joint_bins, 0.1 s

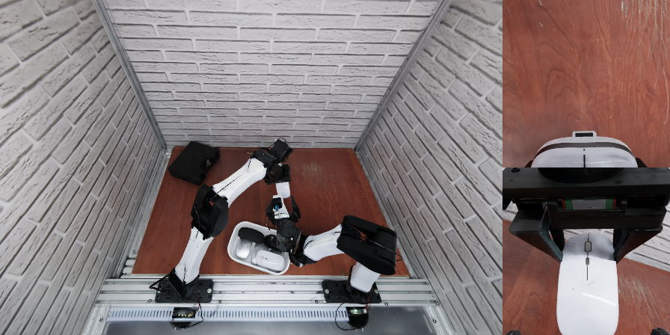R joints 63 102 31 65 65 -16, 302 -62 158, 100 -6 -5, -3 -93 36, 77. L joints -41 126 121 -54 5 -41, 406 -66 163, 31 -39 -86, -8 -92 39, 55. Camera -111 83 882, 63 -2 -78, 0 -100 2

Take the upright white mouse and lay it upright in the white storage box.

128 110 124 102 125 140 255 128 121 116 128 130 138 113
